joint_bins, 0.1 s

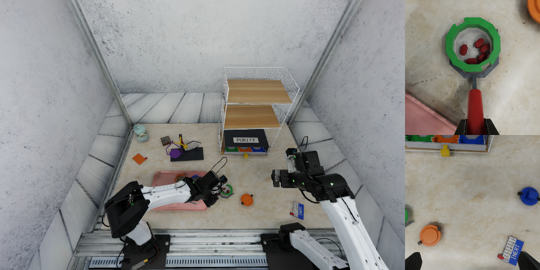R joints 10 50 65 -73 6 8, 202 -287 238, 55 0 -84, 0 -100 0, 93. L joints -57 90 50 -23 1 0, 195 4 56, 24 -40 -88, -84 -54 2, 14. Camera -135 56 890, 66 0 -75, -1 -100 0

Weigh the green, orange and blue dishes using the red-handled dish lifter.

128 128 128 128 128 128 255 128 121 122 126 128 128 0
